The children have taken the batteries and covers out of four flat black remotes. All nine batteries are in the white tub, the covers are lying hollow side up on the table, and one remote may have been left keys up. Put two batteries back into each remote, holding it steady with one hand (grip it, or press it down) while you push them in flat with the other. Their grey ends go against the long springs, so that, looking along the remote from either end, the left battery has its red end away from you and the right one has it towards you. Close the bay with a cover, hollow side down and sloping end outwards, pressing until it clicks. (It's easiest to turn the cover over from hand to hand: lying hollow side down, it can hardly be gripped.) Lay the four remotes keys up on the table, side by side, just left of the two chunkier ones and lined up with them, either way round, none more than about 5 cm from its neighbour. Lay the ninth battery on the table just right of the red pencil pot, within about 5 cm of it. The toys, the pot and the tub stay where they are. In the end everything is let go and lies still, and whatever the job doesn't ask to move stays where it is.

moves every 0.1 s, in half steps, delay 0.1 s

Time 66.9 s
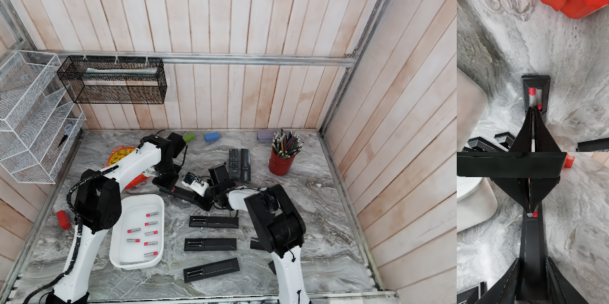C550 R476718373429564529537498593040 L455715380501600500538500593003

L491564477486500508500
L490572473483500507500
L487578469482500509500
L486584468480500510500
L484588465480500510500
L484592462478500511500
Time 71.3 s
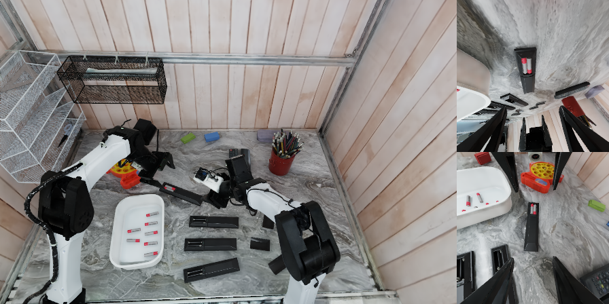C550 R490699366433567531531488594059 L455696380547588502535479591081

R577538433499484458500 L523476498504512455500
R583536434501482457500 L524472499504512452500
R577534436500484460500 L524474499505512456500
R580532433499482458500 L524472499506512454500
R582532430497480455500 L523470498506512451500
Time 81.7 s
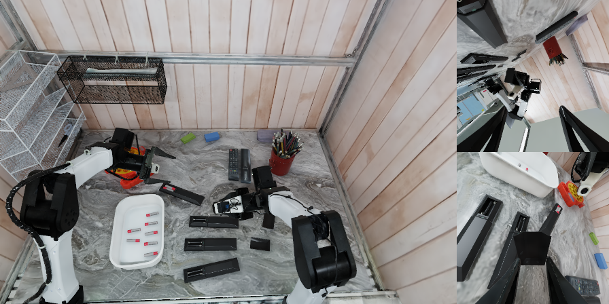C550 R503702355422561517483454587040 L461681378597525497515453587081

R418438558512492553500
R416432562512492556500
R426436555512492551500
R423434554512490553500
R421426558513490555500
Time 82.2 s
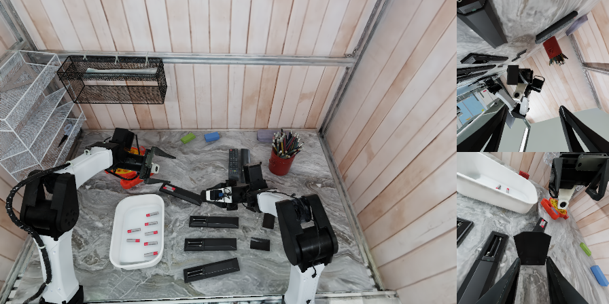C550 R491700365410540518496452588040 L461681378597525497515453587081

R431428551514488549500
R431428548515488551500
R435424543517488550500
R436426542516488548500
R452432526516490535500
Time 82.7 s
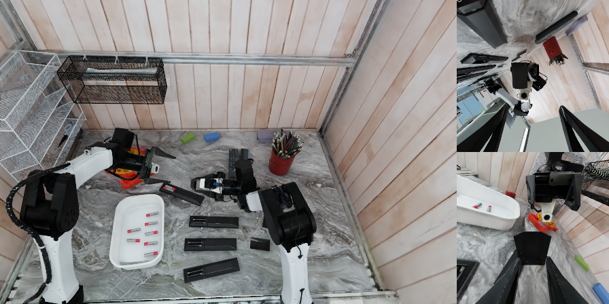C550 R478698376403515517509453588040 L461681378597525497515453587081

R461432518517490533500
R467434517517490530500
R467444519516492528500
R471456511512492523500
R475460506513492521500
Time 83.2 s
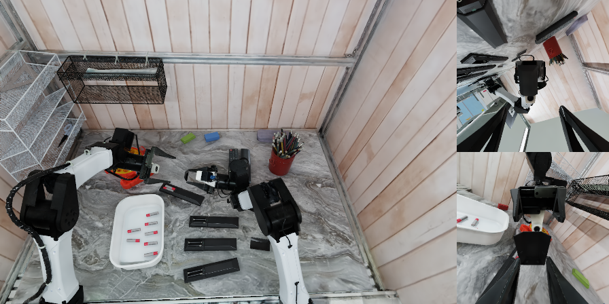C550 R472693380401502516514454588040 L461681378597525497515453587081

R478458507514494519500
R479460508513494518500
R479462508513494518500
R480464507513494515500
R485468503514496512500
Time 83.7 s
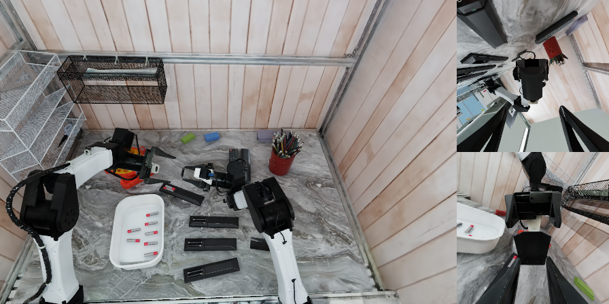C550 R469691382401493514516455588040 L461681378597525497515453587081

R492470499512496509500
R493472498513498508500
R493474498513498508500
R493474498513498508500
R494480499511498504500
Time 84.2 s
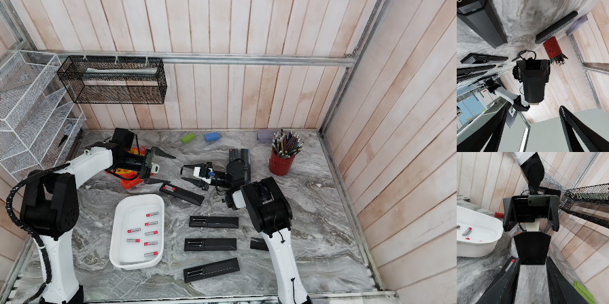C550 R468690382401491513516454587040 L461681378597525497515453587081

R496488498507498502500
R499494498
hold
hold
hold
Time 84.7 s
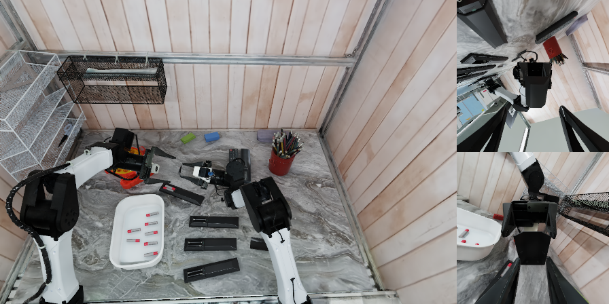C550 R468687382401488512516450585040 L461681378597525497515453587081

hold
L515502504
L526502505
L534504509
L532500509
L532500506
L528504504
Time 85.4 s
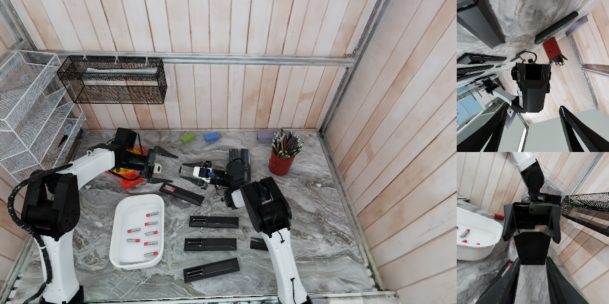C550 R467688382401489512516450585040 L463681379597525497514454588081

L525506504
L528504504506500501500
L525500504507502502500
L525498504508502501500
L522498503507500500500
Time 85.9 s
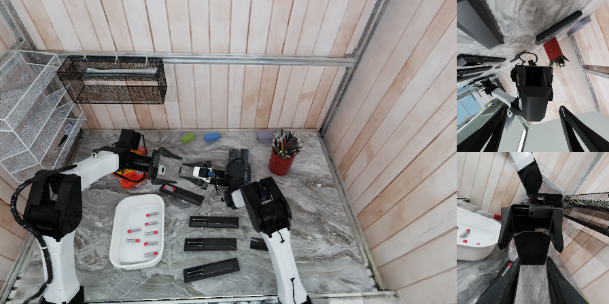C550 R467688382401489512516450585040 L466683379597525497514455588081

L519498506507500500500
L515498504
L512494506506500501460
L511494504506502501460
L511494504506502501470
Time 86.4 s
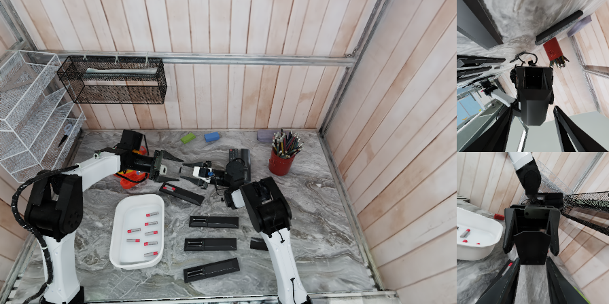C550 R467688382401489512516451586040 L467683379597525497514455588053

L512494503506502501491
L510494503506502501494
L510494503506502501494
L510494503506502501494
L508496501504502499504
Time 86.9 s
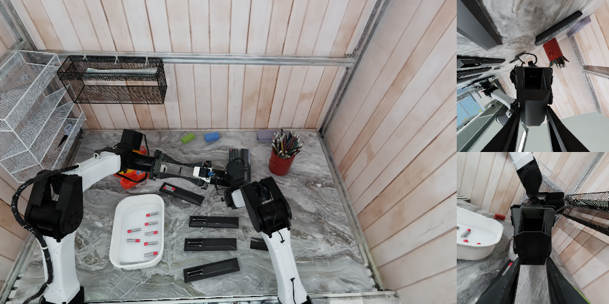C550 R468688382401489512516450585040 L468683380596526498514455588040

L507496500
L504496499
L504498499
L504498499
L504498499
L504498499
L504498499
L504498499
R497502500498500501536 L504498499
R497502500498500501536 L503498500
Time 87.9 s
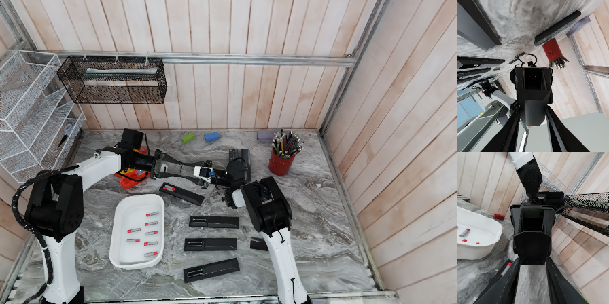C550 R468687382401489512516450585053 L469683380596526498515453587040

R499502498498500501522
R506502505 L482506503496496501500
R512502509 L481508504493496500500
R510502507 L481508504494496502500
R515504504 L477506502494496502500
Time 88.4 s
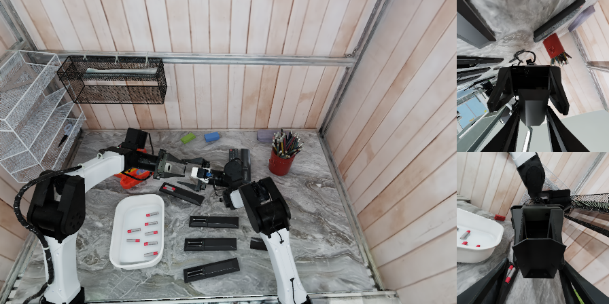C550 R466687381401488511515451586075 L471681379597525497516451585040

R523504501 L474504499494498502500
R536506498 L468498497
R544508492 L460492497
R545508487 L459492495
R543504484 L461496491
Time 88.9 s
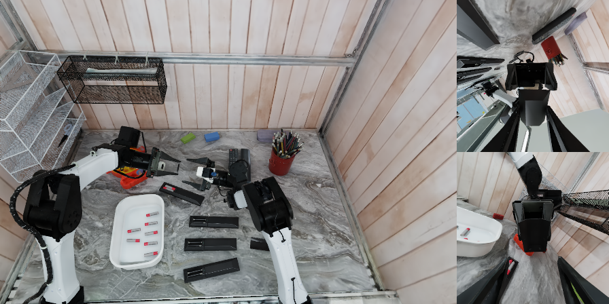C550 R472689383402488514518452586075 L464679381597526499515450585040

R533512478494498489491 L466516491491500512500
R525522474486500481491 L470534490489500526500
R513524473477504469494 L477548492487498539500
R502510479476506468500 L482564493485496551500
R497506485474510465500 L484572492484494559500
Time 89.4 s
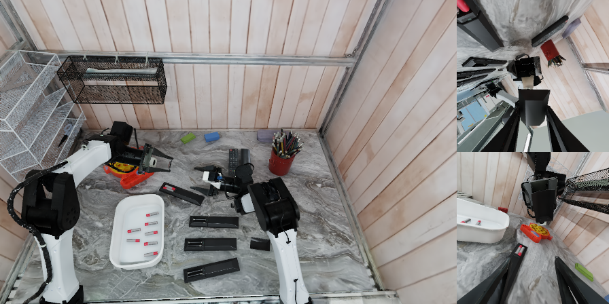C550 R477696380402499518516461590066 L459678382594533499518450585040

R497522485470514463500 L488576491483492562500
R492540479463516460500 L488578491486492565500
R490548473460516460500 L492578489486492565500
R491546472460520460500 L491574492486490565500
R494538475464522462500 L486574495486488565500
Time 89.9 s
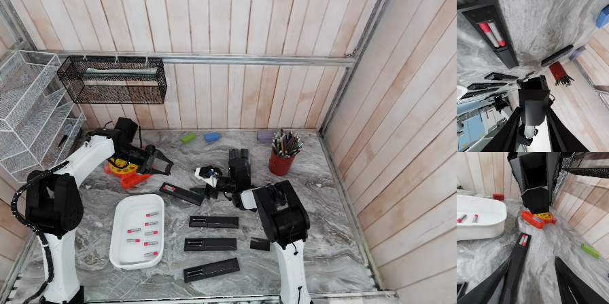C550 R476701380407525526520476595066 L458685382580560502529459586040

R495530476467524462500 L482574496487488567500
R495524479468524464500 L479574495487486567500
R495516484470528465500 L477572492487486567500
R493508488472530469500 L477570492488484568500
R498492491482522479500 L474568492488484568500
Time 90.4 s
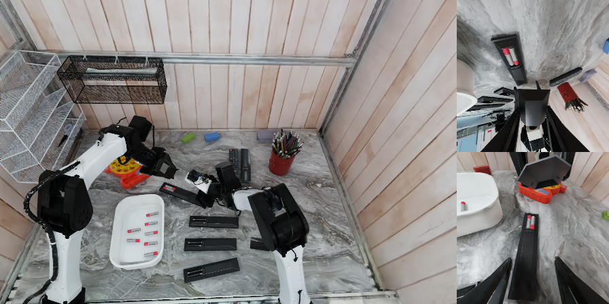C550 R475712376421553531532492594066 L458693383556583504537471588040

R501478494490512490500 L471566491489484570500
R503468500498506497500 L468566491491484569500
R498460501 L466564491492484570500
R495452504506498505500 L464562489493484565500
R492450503508496507500 L464558489494486556500
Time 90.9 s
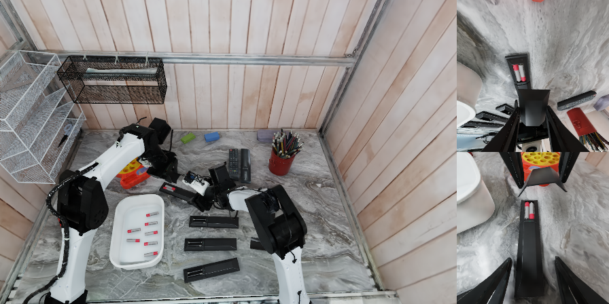C550 R476716374430564532539497592066 L458701384524597505540485590040

R491454504508496507500 L465552486493488548500
R491468502505496506500 L466544488495490541500
R495490496 L470538490497492532500
R497504492 L474536489496494525500
R497506492 L478538487495494521500
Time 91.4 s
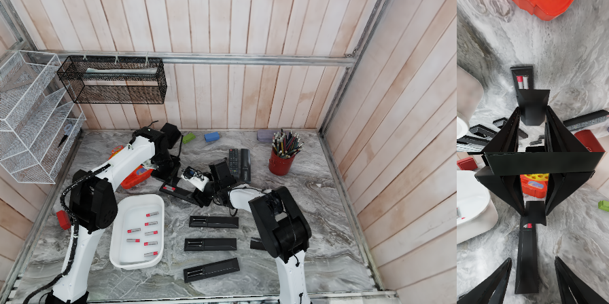C550 R475710375428560534539494592066 L457706384511599506538491592040

R498508494 L479544485494496519500
R500508497 L481542484494496519500
R500508497 L483534487496498518500
R502508499 L484528489496498518500
R502508499 L483528487495498516500
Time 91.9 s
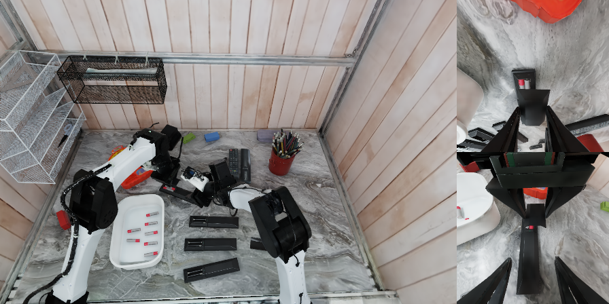C550 R475709375427560533538495592066 L456708384510599505538491592040

R502508499 L482528486493498518500
R500508497 L484528485495498516500
R500508497 L485526486495498516500
R502508499 L489518488497498512500
R502508499 L491508494498498507500
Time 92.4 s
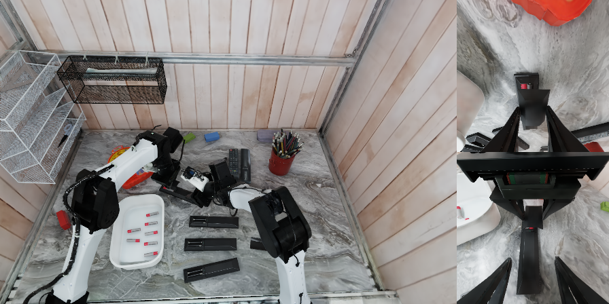C550 R475709375427560533538495592066 L455711383505600504538494592040

R502508499 L492502496
R502508499 L495500496
R502508499 L495500496
R502508499
R502508499
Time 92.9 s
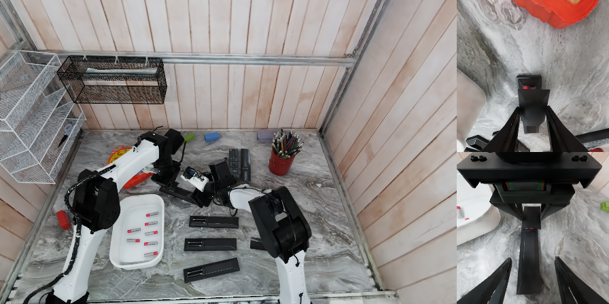C550 R475709375427560533538495592066 L454711382502600504537496593040

R502506499
R502506499
R502506499
R502506499
hold
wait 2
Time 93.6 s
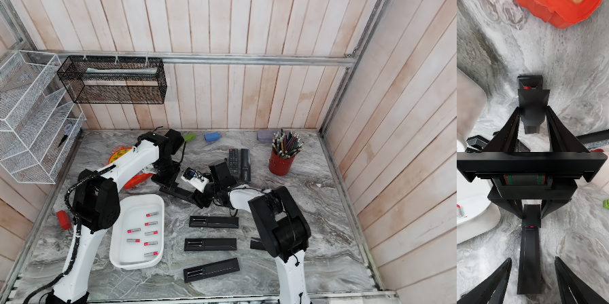C550 R475711375427561533538495592066 L454712382502600503537496593040

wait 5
R499510498499500498500 L500506500
R499520498498500497500 L497512500498500501500
R499528498495500496500 L496516501498500501500
R499528498 L498514504498500501500
R497518500 L498514504
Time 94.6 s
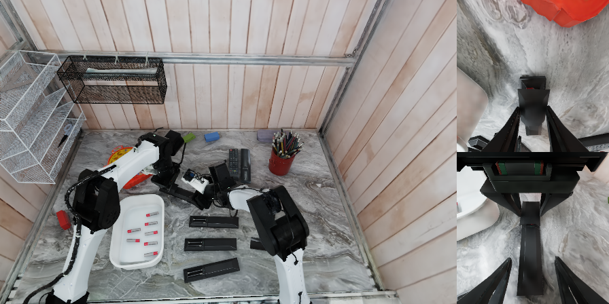C550 R475715374428563531538497592066 L454713381501600502537498593040

R496510501499502498500 L498516504
R496508501 L498518504
R497514500499500498500 L498518504498500501500
R497512500 L498516504
R497510500 L499516506
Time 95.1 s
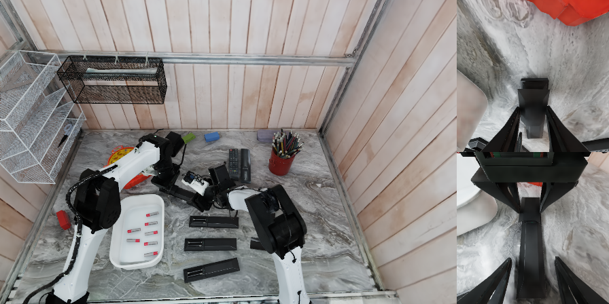C550 R475717374429564530538499593066 L454714381501600500537499593040

R497506502499500498500 L499516506498500501500
R497502502 L499514506
R497502502 L499512506
R497498502 L500508507
R495496504 L500504507
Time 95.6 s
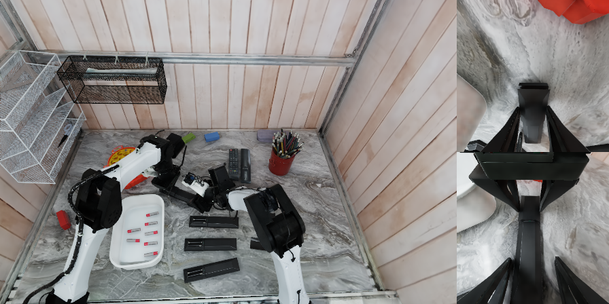C550 R475719373429564529538499593066 L454716380500600499537501593040

R495496504 L500504507
R495496504 L499502506
R497496502 L499502506
R497496502 L500502503
R497496502
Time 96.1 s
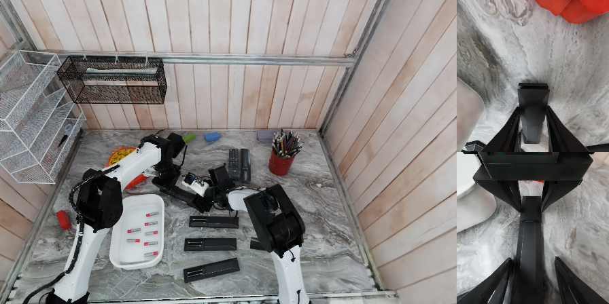C550 R475719373429564529538499593066 L454716381500600499537500593040

R497498502
hold
hold
hold
hold
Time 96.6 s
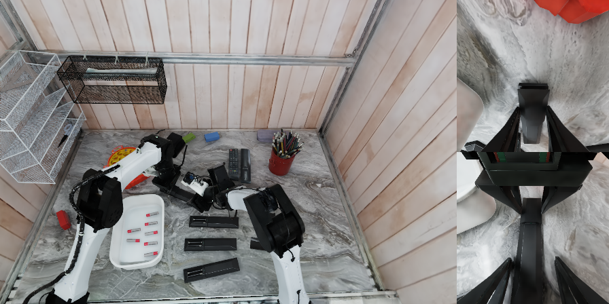C550 R475718374429564530538499593066 L454716381500600499537500593040

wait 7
L498496501502500499500
L500488503
L500490503503500498520
L500490503503500498520
L500490503503500498514
L500490500
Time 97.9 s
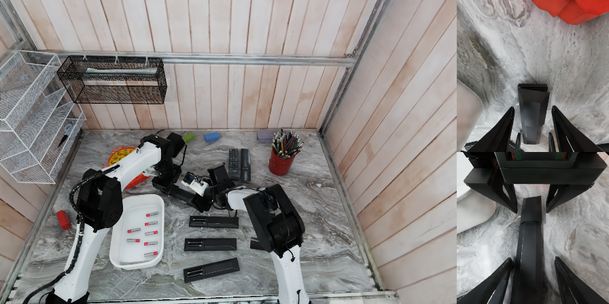C550 R475718374429564530538499593066 L454716381501600500537500593058

L502490499
L502488499
L505462504509502496500
L510440507514504495500
L512426509517506493500
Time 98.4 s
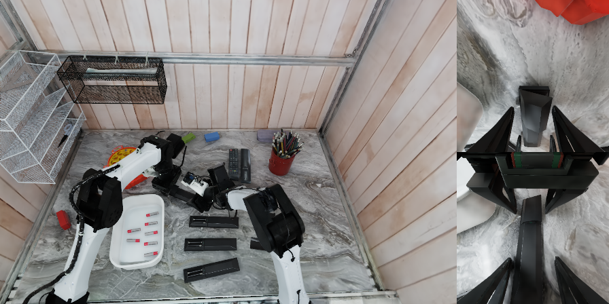C550 R475718374429564530538499593066 L453717381500600499538501593059

L513422511518506491500
L512430509517504493500
L509446506512502493500
L504470502506502498500
L498484501502502499500
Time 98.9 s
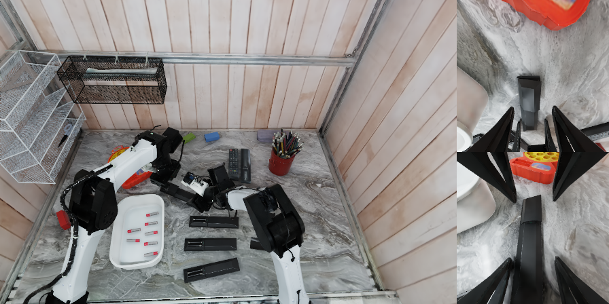C550 R475718374429564530538499593066 L454709382503600506539493592059

L496488501500502500500
R500500500500500500462 L496494501498502501460
R500498500500500500462 L497500500497500502460
R500500500500500500479 L499506498497500502467
R500500500500500500488 L500510500496500501488
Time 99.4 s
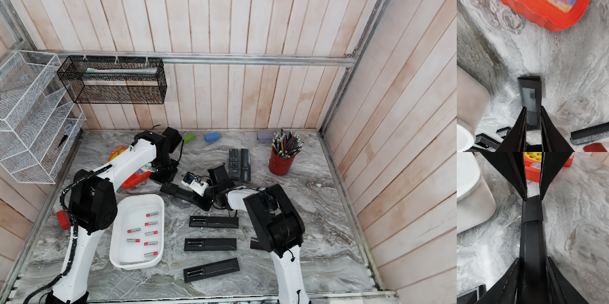C550 R475718374430564530538499593040 L454709382503600505540494591014

R500500500500500500488 L499512498496500501494
R500500500500500500488 L499512498
L500506500
L502506499
L502506499
L502506499
L502504499
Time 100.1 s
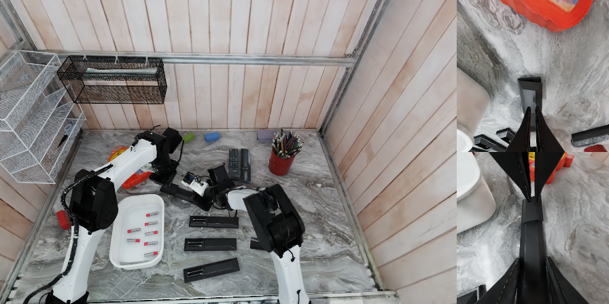C550 R475718374430564530538499593040 L453710382503600504540495592008

hold
hold
L501496502
hold
hold
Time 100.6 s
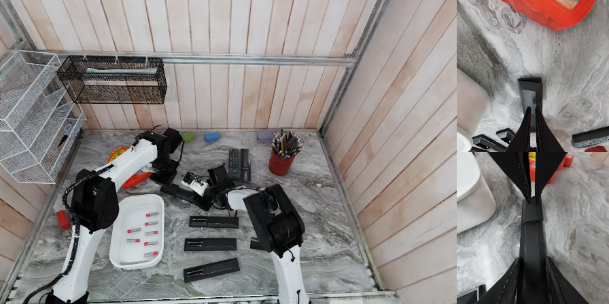C550 R475718374430564530538499593040 L454710382503600504540496592008

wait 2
L498506497498498501500
L495510494498496501500
L494520492495496504500
L493532490494496505500
L493542490491496504500
L492548486489496506500
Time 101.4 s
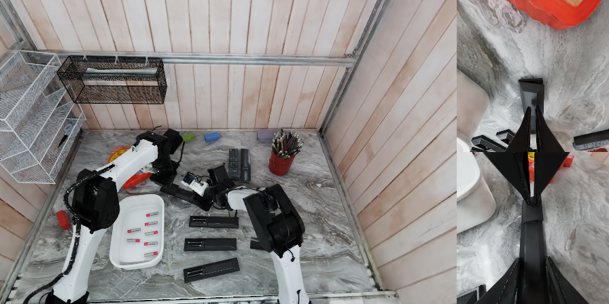C550 R475718374430564530538499593040 L453712382502600502540498592008

L490554483488496507500
L488556477488496507500
L486568471484496509500
L483576467482496509500
L482578466480496510500
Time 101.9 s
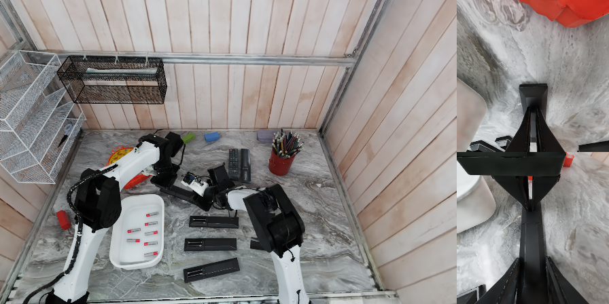C550 R475718374430564530538499593040 L453715381501600500540500592008

L482584461480496510500
L480590460478496511500
L479594458477496512500
L480600455475496513500
L477604452472496513500
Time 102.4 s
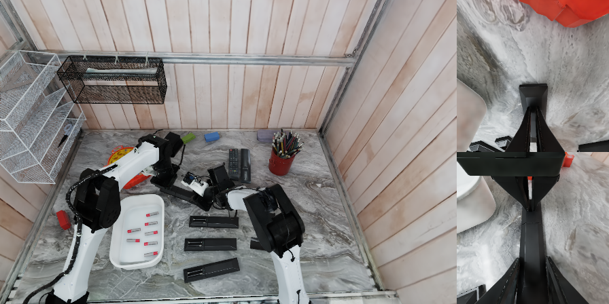C550 R475718374430564530538499593040 L453716381501600500540499592008

L476610451472496513500
L476608451472496513500
L477606452473496515500
L477606452473496515500
L477606452473496515500
L478606454473496515500
L477606452473496515500
L478606454473496515500
L477606452473496515500
L477606452473496515500
L483578463480498510500
L487550472488498507500
L491524482494498505500
L495502486498498501500
L499474496504500499500
L504450505509500496500
R500498500500502500520 L504452505509500496500
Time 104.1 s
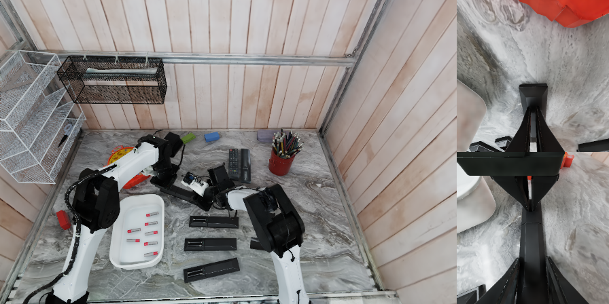C550 R475718374430564530538499593040 L453715381502600501540498592007

R500500500500502500520 L504452505509500496500
R500500500500500500515 L504456505509500496500
L504456505509500496500
L504456505509500496500
L504456505509500496500
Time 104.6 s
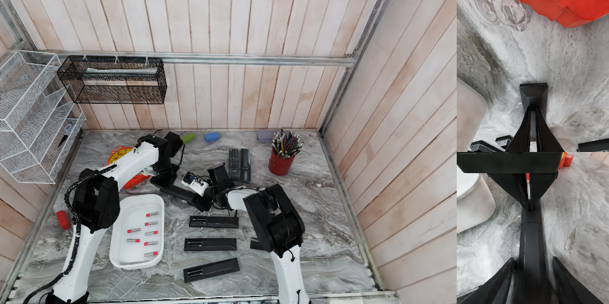C550 R475718374430565530538499592059 L453715381502600501540498592007

R515474494 L504460505509500496500
R532450486 L502472503506500498500
R535444484 L501490502
R537430483 L512506496498498501540
R535426487 L524508492500498500540
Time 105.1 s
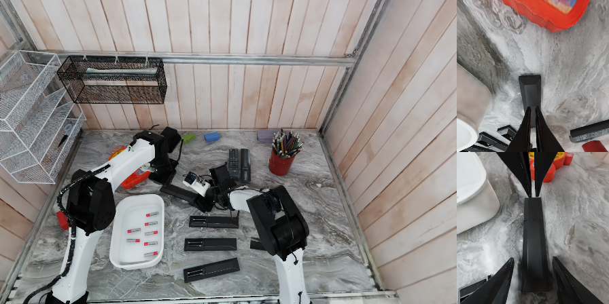C550 R478714372430565530539499592059 L453708382504600506540493591025

R533442481 L534508490500498500534
R528456477 L542508489500498500513
R522468479 L549508486502498499507
R517474480 L551508488
R523458481495496514523 L545514487
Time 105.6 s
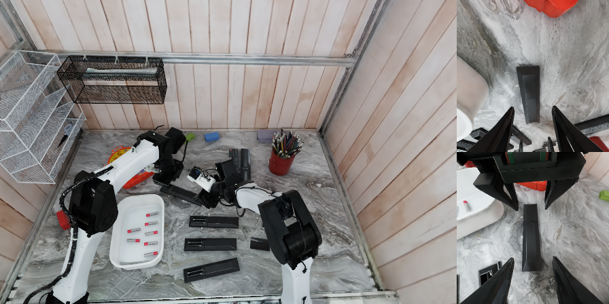C550 R482707371431565531539499592059 L459707380505600507540492591058

R527440480492496526523 L544512490
R530428483487496539512 L530538490495494504500
R524422485483498547500 L514564489489496508500
R515424484479494553500 L503582488484496509500
R511422482479492555500 L498588487483496510500
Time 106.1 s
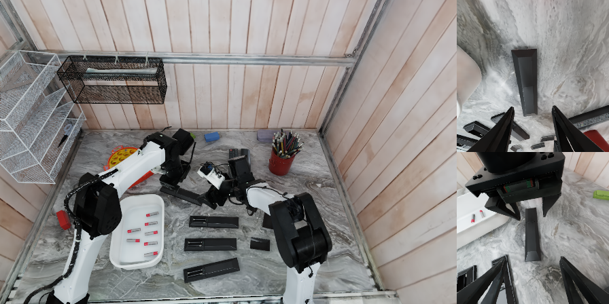C550 R488701370421555527541515590081 L464708379505600507539492592058

R504432485446514555500 L499576488486498511500
R499446486412534552500 L499564488489498508500
R495456486384548548500 L500556490490498507500
R496464488367556546500 L498550491490498507500
R499468488360560543500 L498550491490498507500
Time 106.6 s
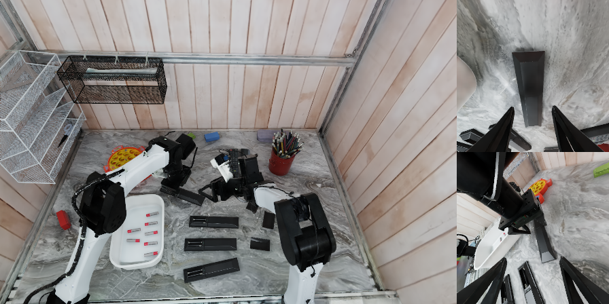C550 R489696370413544522548566558081 L464712378503600503539496592058

R500470490356562544500 L500548490492498506500
R506458491389540545500 L501544492492498506500
R513444491421520548500 L501542492492498506500
R510446490457506536500 L500542493492498506500
R514444492473498535500 L500536493494498505500
